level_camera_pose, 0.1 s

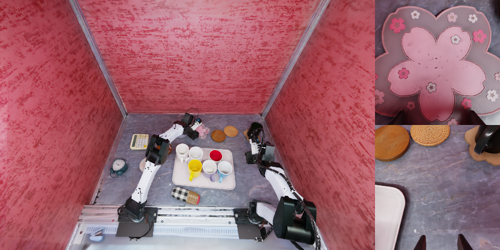R 373 820 457, -5 72 70, 100 1 6, 33. L 49 913 681, 43 83 35, 66 -2 -76, 66. Camera 928, 0 76 64, 100 0 0
R593705364495572570600501506033 L512728420543583535566498424066

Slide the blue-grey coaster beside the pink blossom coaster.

R600704360501572570600500498031 L511730420542583537567499426065
